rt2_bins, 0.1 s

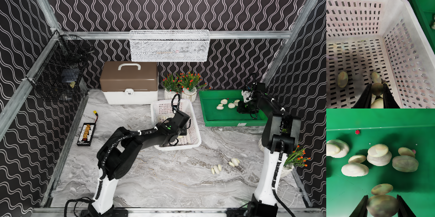R 552 -401 40, 47 2 -88, -2 -100 -3, 42. L 421 -24 69, 68 -24 -69, -13 -97 21, 18. Camera -124 56 884, 63 0 -78, 0 -100 0

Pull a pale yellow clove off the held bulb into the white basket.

0 128 128 128 128 129 128 166 128 128 128 128 128 128 227
